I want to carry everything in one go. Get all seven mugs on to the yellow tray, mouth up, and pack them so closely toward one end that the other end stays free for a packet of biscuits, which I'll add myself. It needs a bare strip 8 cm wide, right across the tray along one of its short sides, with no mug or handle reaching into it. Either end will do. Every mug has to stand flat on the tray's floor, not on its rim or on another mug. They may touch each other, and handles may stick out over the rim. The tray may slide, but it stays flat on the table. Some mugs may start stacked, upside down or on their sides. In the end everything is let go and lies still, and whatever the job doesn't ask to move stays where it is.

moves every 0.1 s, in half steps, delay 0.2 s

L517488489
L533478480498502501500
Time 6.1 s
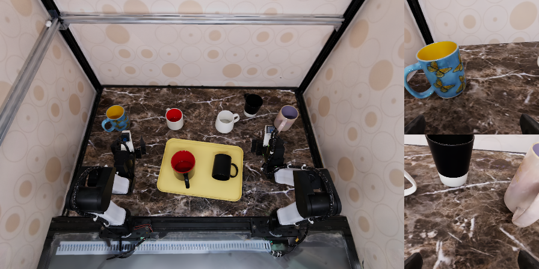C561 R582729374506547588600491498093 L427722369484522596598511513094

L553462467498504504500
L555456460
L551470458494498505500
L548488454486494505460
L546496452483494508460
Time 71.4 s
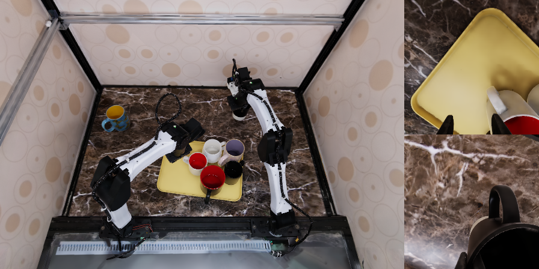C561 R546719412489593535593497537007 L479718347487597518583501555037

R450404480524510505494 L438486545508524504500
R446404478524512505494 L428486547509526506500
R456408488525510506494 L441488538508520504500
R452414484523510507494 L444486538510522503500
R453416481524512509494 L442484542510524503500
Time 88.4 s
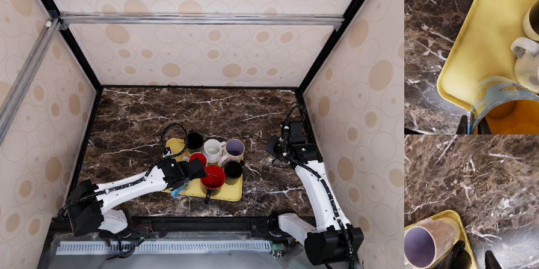C561 R578700348497586551584530455031 L478718322484592536595504532009

L518522494
L521520494
L524516495
L525512496
L519510498
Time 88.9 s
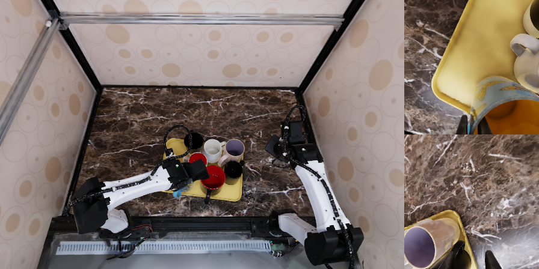C561 R578700348497586551584530455031 L480721322483592535594505533009

L513508497
L508508497
L508508497
L508508497
L508508497
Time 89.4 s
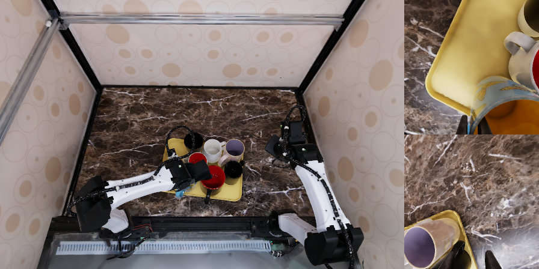C561 R578700348497586551584530455031 L483721322484592536594504533009

L505508496
L503506498
L503504498
L500504497
L500504497
L500502497
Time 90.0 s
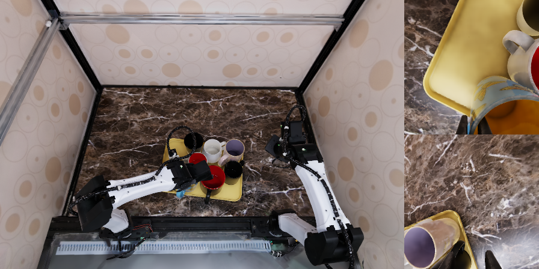C561 R578700348497586551584530455031 L483722322484592536594504533009

L499502498
L499502498
hold
hold
hold
L497500500498500501524
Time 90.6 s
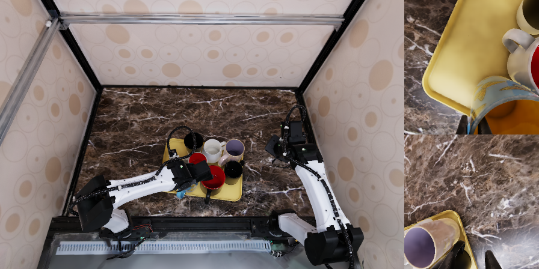C561 R578700348497586551584530455031 L484722322484592535594504533009

L497502500498500501524
L497502500498500501518
L495504496
L495504496
L495504496
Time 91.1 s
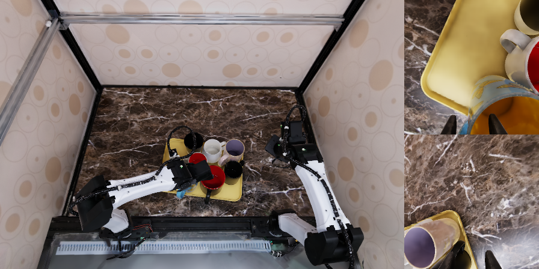C561 R578700348497586551584530455031 L484722322485592536594503533031

L497490492
L500478490
L502464486
L502456483
L487454483500496500500
L472452483499492498500
L444458495498484491500
L425462507501476484500
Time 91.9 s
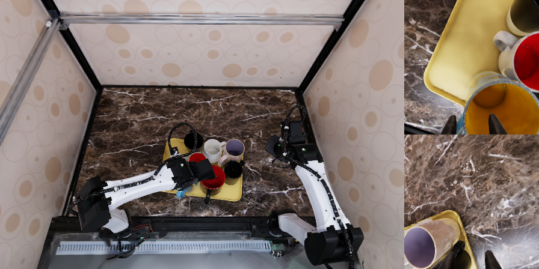C561 R578700348497586551584530455031 L485715321486592536594502533031

L426476509499476486500
L422492507496476485500
L423500508494476482500
L442504504493482485500
L444498510498482481500
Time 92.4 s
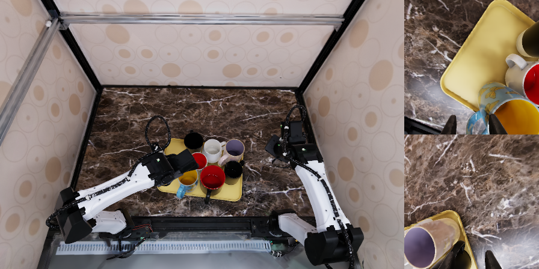C561 R578700348497586551584530455031 L473708324490593536588491548031

L444496510499482478500
L455502507497486482500
L452496509498486481500
L456498511499488478500
L458500512498488481500
